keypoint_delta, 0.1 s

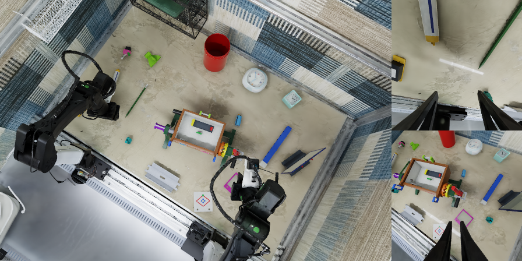R 158 950 22, -7 79 61, 99 11 -2, 17. L -357 1123 272, 2 100 -9, 98 -4 -18, 69. Camera 1189, 0 98 18, 100 0 0

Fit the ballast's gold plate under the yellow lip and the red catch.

R500500500505501500496500500 L485502499480508558478492515
